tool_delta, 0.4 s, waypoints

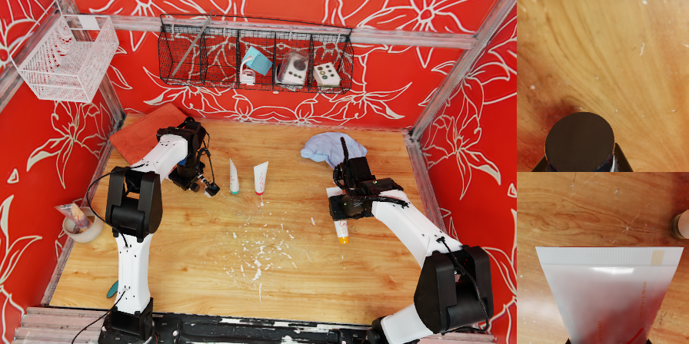R 260 794 406, -6 95 29, 99 2 16, 40. L -207 849 528, -13 99 5, -53 -3 -85, 35. Camera 883, 2 83 56, 100 -3 0

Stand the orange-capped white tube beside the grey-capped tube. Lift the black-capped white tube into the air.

R559498479498545500466 L536525440506481518469
